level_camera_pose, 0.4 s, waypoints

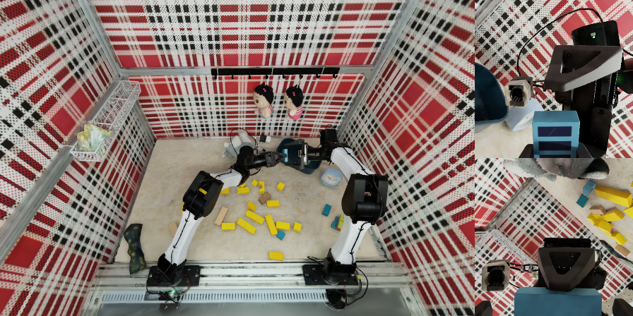R 226 680 570, -92 31 23, 4 67 -74, 86. L 205 686 566, 98 -8 19, 7 -76 -65, 28. Camera 888, 0 78 63, 100 1 0
R556670392408531523504567426086 L551672392598492519507424435028

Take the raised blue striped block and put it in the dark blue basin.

R556670392408531523504566425082 L551672392598492519506424435017
